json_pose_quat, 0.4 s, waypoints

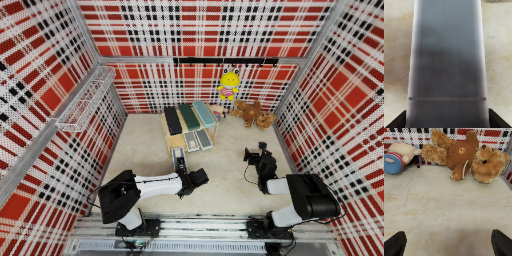R 376 -301 111, 96 -7 -27, -5 -100 5, 86. L 225 106 67, 56 16 -81, 23 -97 -3, 71. Camera -106 52 882, 64 1 -77, 2 -100 0
{"right": {"position": [0.376, -0.301, 0.111], "rotation": [0.036, 0.797, -0.007, 0.603], "gripper": 0.086}, "left": {"position": [0.225, 0.106, 0.067], "rotation": [0.050, -0.946, -0.106, -0.304], "gripper": 0.071}}

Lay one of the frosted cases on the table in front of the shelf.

{"left": {"position": [0.176, 0.145, 0.070], "rotation": [0.038, -0.943, -0.090, -0.317], "gripper": 0.030}}
